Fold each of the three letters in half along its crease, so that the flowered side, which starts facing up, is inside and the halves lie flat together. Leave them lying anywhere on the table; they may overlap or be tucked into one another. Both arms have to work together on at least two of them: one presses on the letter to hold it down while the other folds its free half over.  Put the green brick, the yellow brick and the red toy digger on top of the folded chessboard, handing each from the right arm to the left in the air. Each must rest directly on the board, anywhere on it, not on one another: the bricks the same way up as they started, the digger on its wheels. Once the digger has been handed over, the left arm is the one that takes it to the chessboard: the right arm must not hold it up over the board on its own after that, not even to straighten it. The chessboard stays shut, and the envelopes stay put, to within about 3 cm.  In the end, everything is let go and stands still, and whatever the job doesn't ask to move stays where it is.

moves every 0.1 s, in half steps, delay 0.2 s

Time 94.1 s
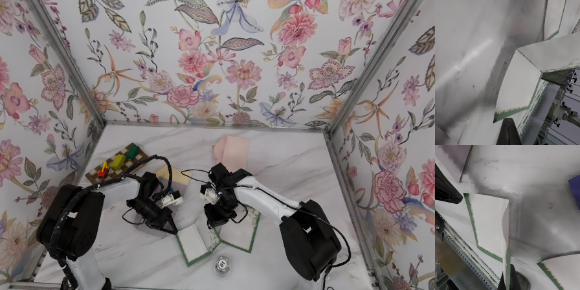C551 R494698315455585472576553538000 L466705313567564461558423474000

R495514503 L511496509505496491500
R495512503 L510490510504496493500
R496512502 L511486512504496493500
R497512500 L510480510504496493500
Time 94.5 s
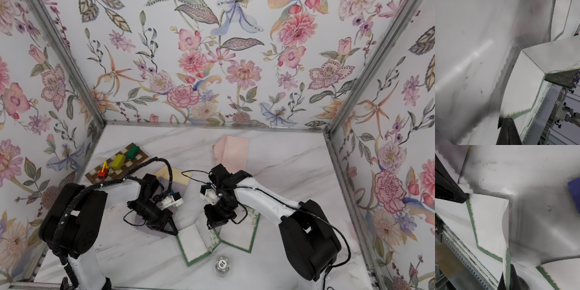C551 R494699315454585473575553539000 L466708313567564462558423473000

R497510500 L510480510504496493500
R497508500 L509480508504496493500
R497504503 L509478508502496494500
L508478506501498493500
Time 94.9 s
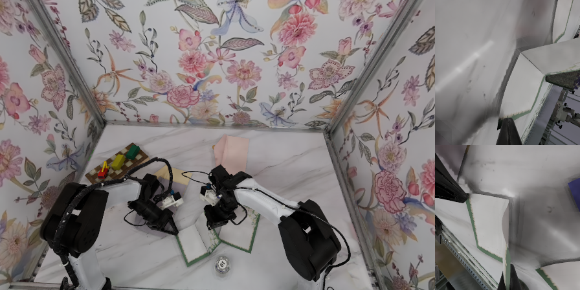C551 R494700315454585474576553538000 L466709314567564462558423472000

L508478506504498493500
L508480506504498493500
L506482505504500495500
L505488504
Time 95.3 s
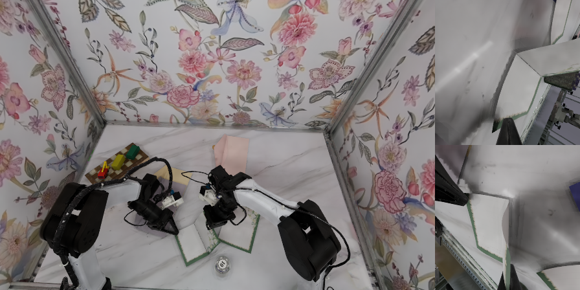C551 R493700316453585474575553538000 L466709314568563463558423473000

L503494503
L500498503
hold
hold
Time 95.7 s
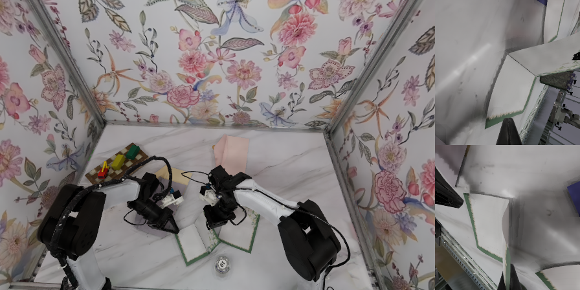C551 R493701316454585475576553538000 L467707314569562464556422472000

hold
hold
R501498498498498499540 L503520500
R501498498498500499540 L506540502
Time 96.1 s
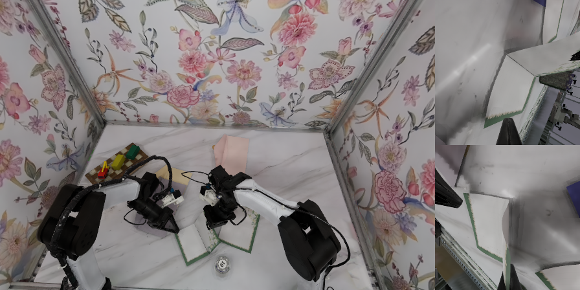C551 R493701316454585475576553538000 L467706315569562464556422472000

R497496497499500502540 L509560502
R493494496499500502521 L510576498
R479486491499500504513 L505564494
R467480486496500507500 L502542494
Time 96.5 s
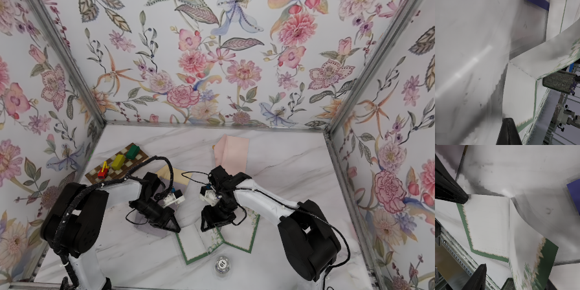C551 R493701315454585474576553538053 L468710316569563465556422471000

R457472483497500510500 L500526497
R452466483496500515500 L497528495
R446462487496502517500 L496528492
R442460489496502517500 L495528491
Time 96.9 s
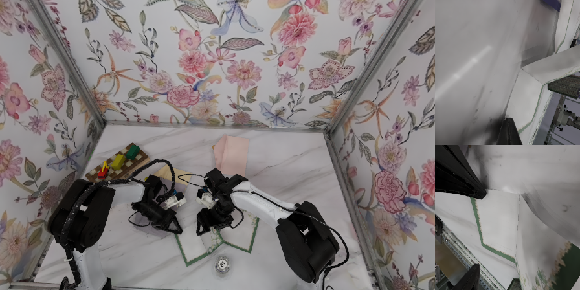C551 R491700312455585472576553538060 L469713316570562464555421472000

R441464490499504517500 L495528491
R439468489499502517500 L494528492498500506500
R442478489499504514500 L491528492498502509500
R444484490500504513500 L491526492498502509500
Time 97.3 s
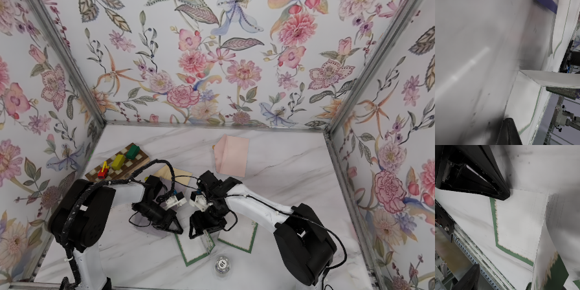C551 R484698309452582470574557537060 L470713316572560465553420473000

R450488495501504511500 L488496493500502510500
R457490498500502510500 L488466493501502511500
R468492505501502508500 L488458493501502511500
R474496507499502507500 L471440504500502510500
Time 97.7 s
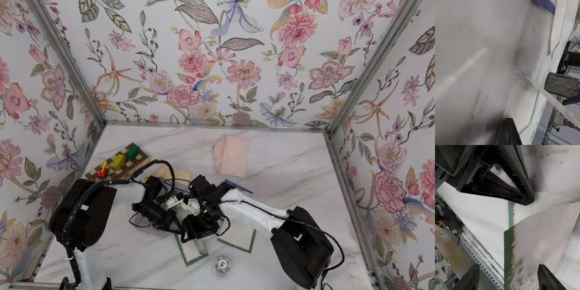C551 R478698305450581470572558537060 L470713316573559465552419473000

R475498508499502507500 L458426520
R476498507499502507500 L459434521
R478500505501500506500 L445436522
R476502504 L436438517
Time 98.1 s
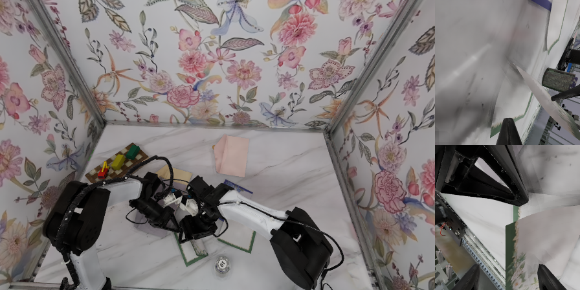C551 R477697305449581471572559536060 L467707317570562464556422473000

R479504503 L439442517
R476510504 L445448514
R473514504 L455458502496506499500
R469528500 L468468495494506501500
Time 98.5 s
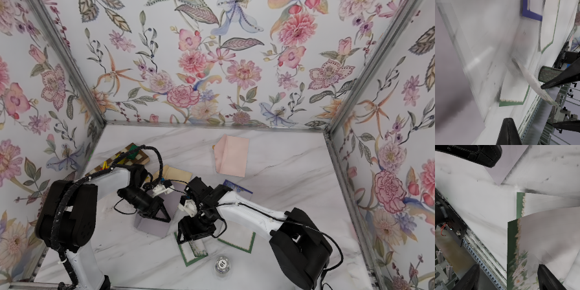C551 R476697304448581471572559536060 L459701322570563467557422472000

R466538498 L479476493496504499500
R470548499 L490482490496504499500
R477556499 L494484492
R485552503 L494484495
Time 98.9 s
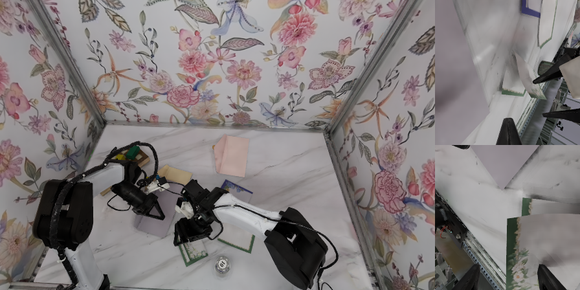C551 R473699304448580471571560537060 L454698324569563465556423471000

R488544505 L493484496
R488536505 L494486498
R489534507 L496490499
R491530505 L498494499
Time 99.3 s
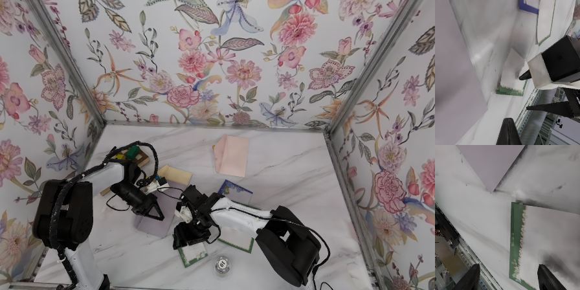C551 R472706303448580470571560536060 L454697323569563464556422471000

R491524505
R492524504
R493524505
R495500503
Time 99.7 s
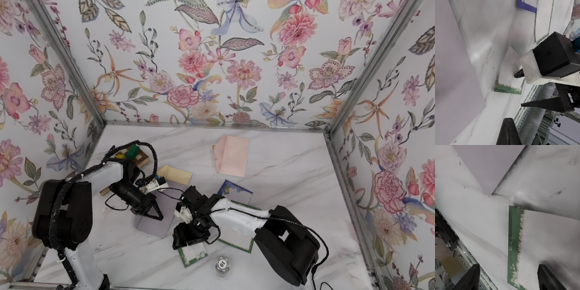C551 R471707303447580471571560536060 L453696322569562463556422472000

R495482503
R496468502
R495456503
R495450503
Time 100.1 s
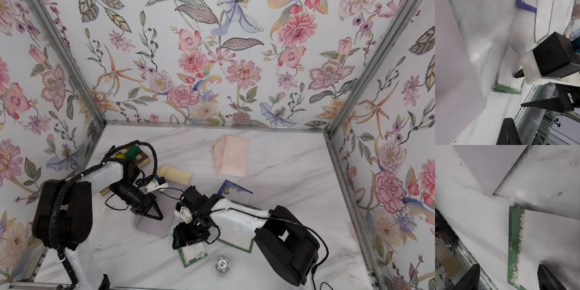C551 R471707303447580471571561536060 L453696323569562463556422472000

R495448503
R496450502
R495448503
R493444505503502505500
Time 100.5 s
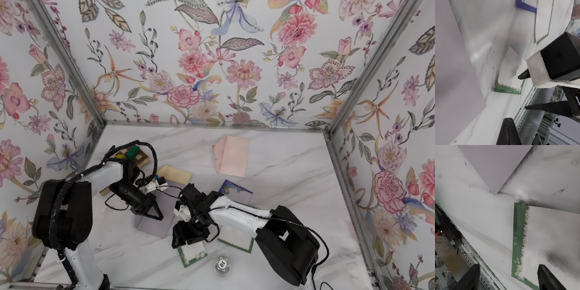C551 R471705303449580470572560535060 L453696323569562463556422472000

R492444506505502507500
R493444505505502507500
R493448505503500505500
R491454505503500505500
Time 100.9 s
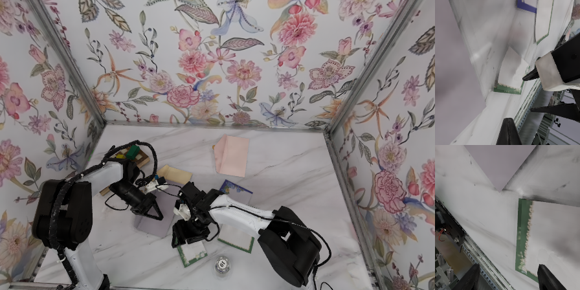C551 R471702303449580469573559535060 L453696323569562463556422472000

R491460505505500507500
R495466503503500505500
R495468503503500505500
R495468503503500505500
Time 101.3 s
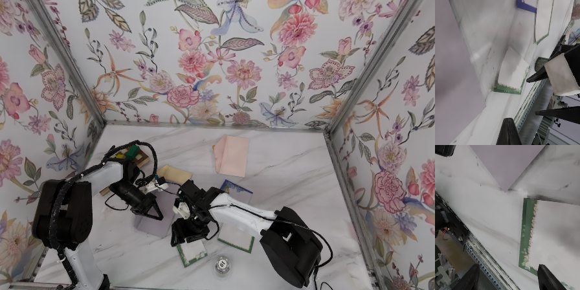C551 R471700303449580469572560535060 L453696323569562463556422472000

R493468505505500507500
R493470505505500507500
R495476503503500505500
R496486502
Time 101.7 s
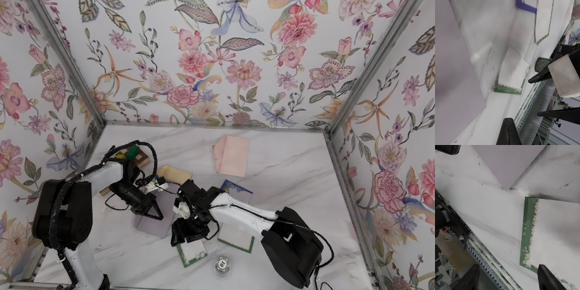C551 R471698303448580470572560535060 L453696323569562463556422472000

hold
R501504498
R501504498
R500504500
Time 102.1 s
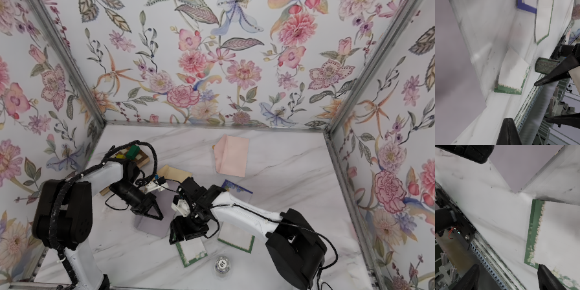C551 R470695304447579471571561536060 L453696323569562463556422472000

R498504499
R498504499
R498504499
R500504500
R498504499
R498504499
R524504515506494499495 L521500499500496500500
R551506532510488500495 L543500499500492500500
R571506543514482499500 L559498497498488499500
R586506553517480498500 L571498489497488497500
R591504547518476497500 L572500492495484496500
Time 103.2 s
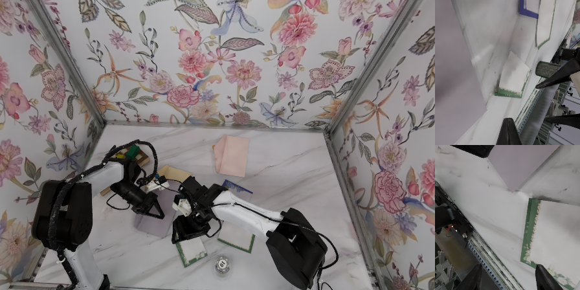C551 R471695304447580471570560538056 L454697324569563465557423473000

R588502541520474498500 L571500496498484496500
R591500541521472497500 L572500497498482496500
R591500544524472496500 L574500499498482496500
R590498545524472496500 L572500500498482496500
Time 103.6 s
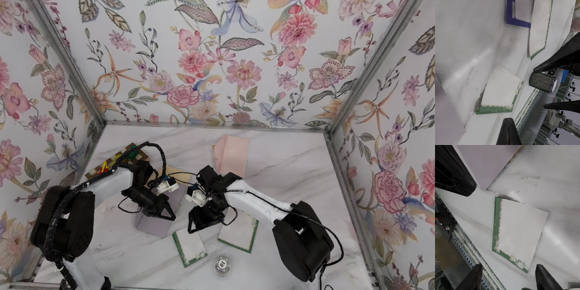C551 R483696313449582472567558546056 L464696322570564469559423475000

R588496547524472496500 L571500502497482495500
R588494547524472496500 L573500503499482494500
R590498545522472495500 L571500502499482494500
R592502542521472494500 L574498501499484494500
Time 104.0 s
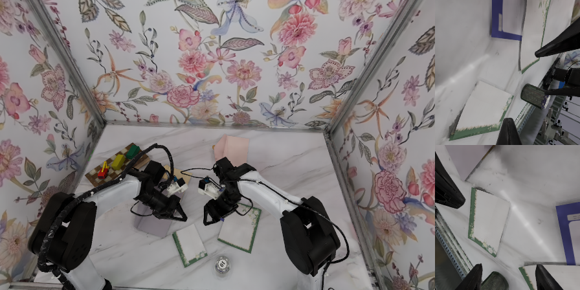C551 R497697322452584475562552559056 L476696322572564474561423481000

R592506542518470494500 L573498503501484496500
R591510541518470494500 L570500506503484497500
R592514539516470493500 L569502505504482498500
R592520537513472490500 L569502508504482498500
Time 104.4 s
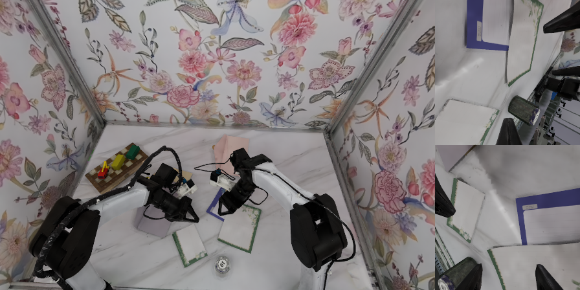C551 R509695331454587481555545570056 L486696320575563477561422486000

R590520535512472492500 L569502508506482499500
R590520535512472492500 L568502509506482499500
R591518534512472492500 L568504509506482499500
R585518532510472490500 L565506509506482499500
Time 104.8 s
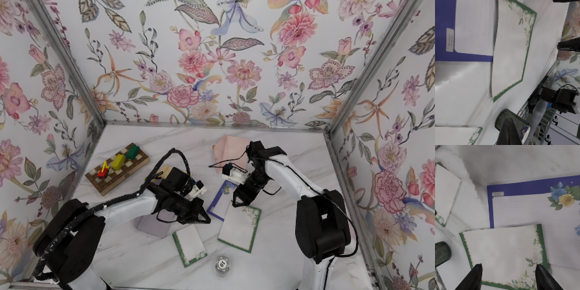C551 R522695339456589485548537580056 L496696320576563482562422491000

R566518518506476492500 L549510512504484498500
R553526502504478493500 L545524514504486498500
R545534490501482493500 L543536514504488498500
R539534488499484494500 L538540511504490501500
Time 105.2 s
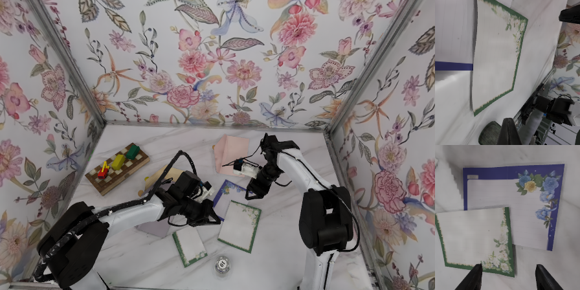C551 R532695346459591490541528587056 L505695319577563487563422494000

R529540477497490495500 L528538507506494499500
R519538474494494495500 L518532507506496499500
R511536470494496495500 L512532507506498499500
R508526475497496497500 L509536502
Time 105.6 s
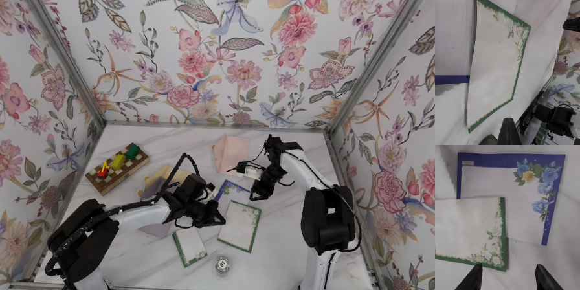C551 R536698346461591489536526590056 L509698320577563490563422497000

R506522477 L506538499
R506516477 L504538498
R503510477 L504538498
R502504481 L504534498
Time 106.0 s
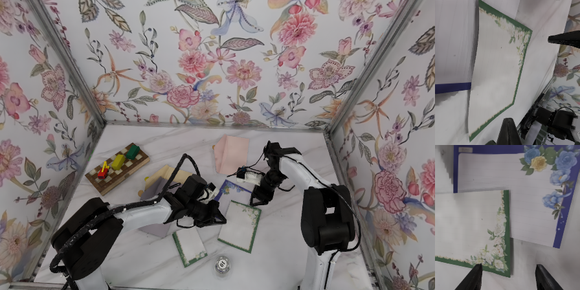C551 R536703343461591487536528589056 L509700321577563491563422497000

R503500484 L504530498
R503498487 L504526498
R504498485 L504524498
R506498484 L503524497
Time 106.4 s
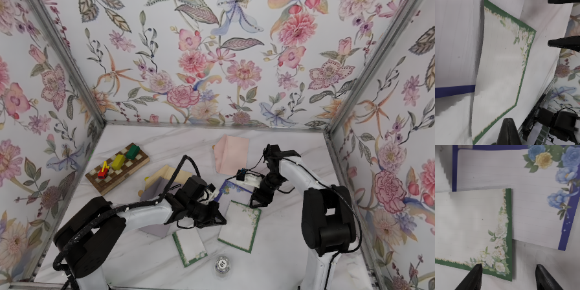C551 R536704342461591487535527589056 L509702321577563491563422497000

R506498484 L503526497
R506498487 L504522495
R504498493 L504512498
R504500493 L504500501
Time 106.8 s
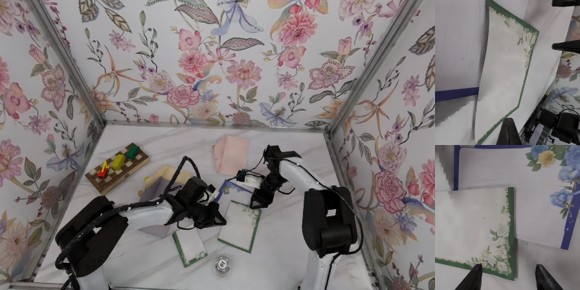C551 R536704341461591487535527590056 L509704321577563491563423497000

R502502494 L502496501
R502502494
hold
hold
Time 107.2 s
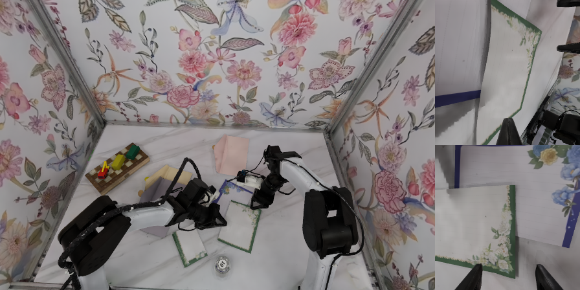C551 R536704341462591487535527590056 L510705321577563492563423496000

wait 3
R501502498 L500502497
R501504496 L501504496
R498518493 L501520496
R497530495 L503534497
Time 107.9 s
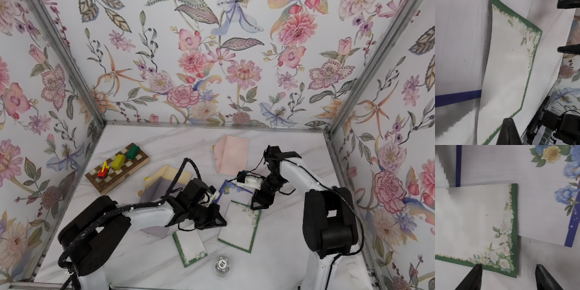C551 R537704340462591486535528590056 L510705321577563492563423496000

R495538496 L502546501
R493540502 L502554501
R492538506506500499500 L503550505
R492536509507502501500 L505542507
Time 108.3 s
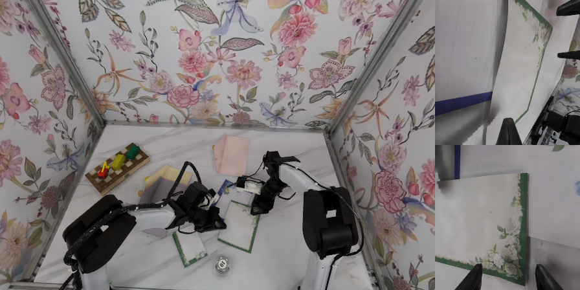C551 R537708336462591484534530589056 L509710319577564491564423496000

R492530509 L502534504
R493528505 L496534499
R491526498 L490534497496496507500
R491524492 L488534495495496509500
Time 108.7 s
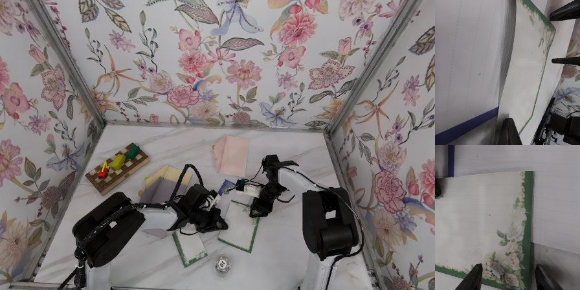C551 R536711336462592486534528590056 L511712320579560492560420493000

R489522488 L488534495495496509500
R487520484 L487534494494496511500
R488518480494502498500 L487532494494496511500
R488516477493502499500 L485532493494496511500
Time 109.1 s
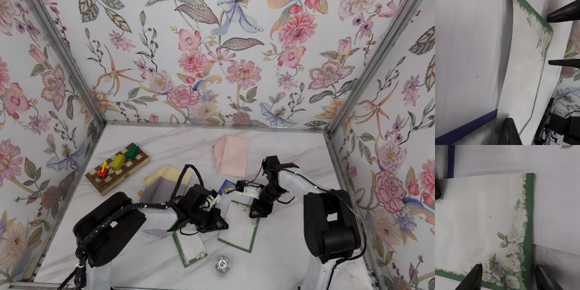C551 R536711336462592489533525591056 L512712321580559493559419493000

R491510477493504499500 L485532493494498511500
R492506478491504498500 L485532493494498511500
R492500475490504500500 L485532493493498512500
R490494474490504500500 L484532494493498512500
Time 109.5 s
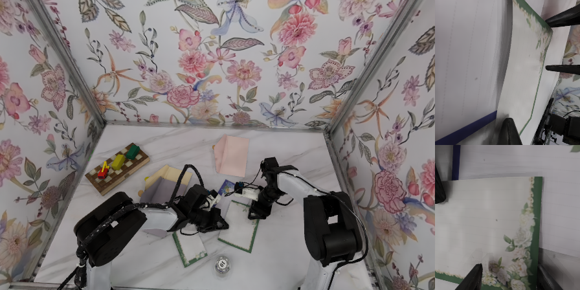C551 R535711334462592490533523591056 L512712321581559493558419493000

R490488471489504501500 L485530493494498513500
R489484470489502501500 L484530494495496512500
R487482469487502503500 L484530494495496512500
R485482467487502503500 L485530496495496512500
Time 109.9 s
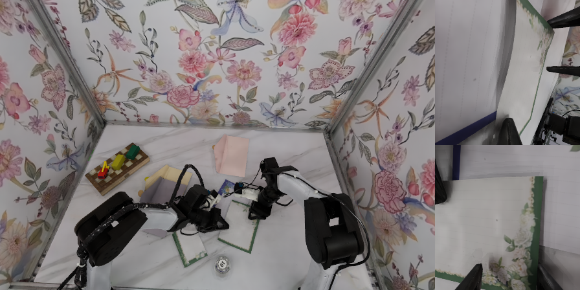C551 R535710334464593492534522592056 L512712321581558493558419493000

R487480466486502504500 L485528496495496512500
R485478464485502503500 L485528496495496512500
R485478464483502504500 L485528496495496512500
R485480467483502504500 L485528496495496512500
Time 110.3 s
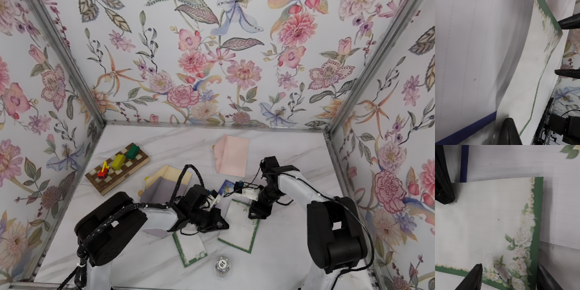C551 R535707334464593493534520592056 L512713321581558493558419493000

R493482484483502504500 L485528496495496512500
R499484502483502504500 L484528494495496512500
R505490519482502506500 L485528496495496512500
R511504540483502504500 L485528496495496512500
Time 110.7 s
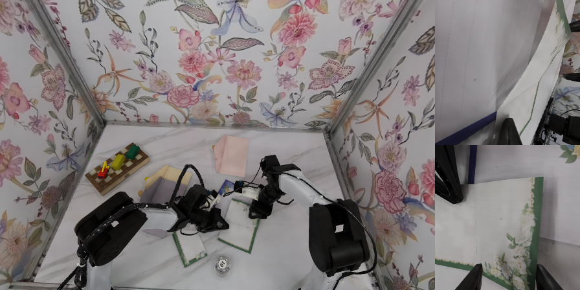C551 R534704333464593492534521592056 L512713321581558493558419493000

R512522539485502506500 L485528496495496512500
R511532530485502506500 L484528494495496512500
R504540511489502507500 L485528496495496512500
R498542506492502506500 L485528496495496512500
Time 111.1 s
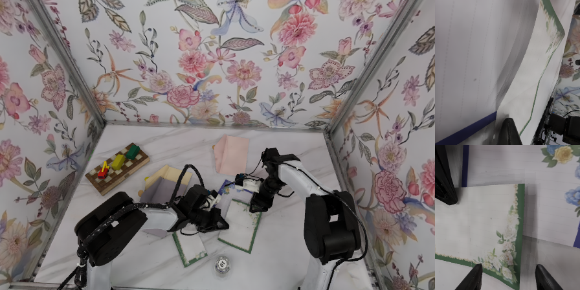C551 R536704338464592487534526590056 L512713321581558493558419493000

R494542501495502506500 L485528496495496512500
R494546498495502506500 L484528494495496512500
R492542494496502505500 L484528494495496512500
R489536491498502506500 L485528496495496512500
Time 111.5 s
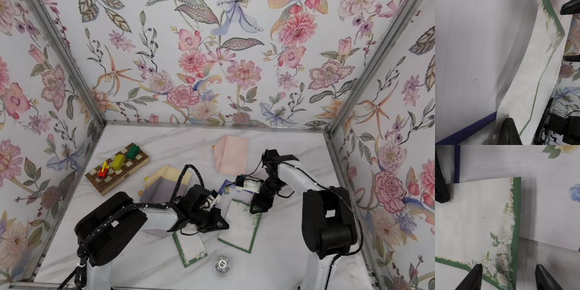C551 R536707338464592485534528590056 L512713321581558493558419493000

R486524489498502506500 L484528494495496512500
R483514486499504504500 L484528494495496512500
R481508482498504506500 L484528494495496512500
R479506475498502506500 L485528496495496512500
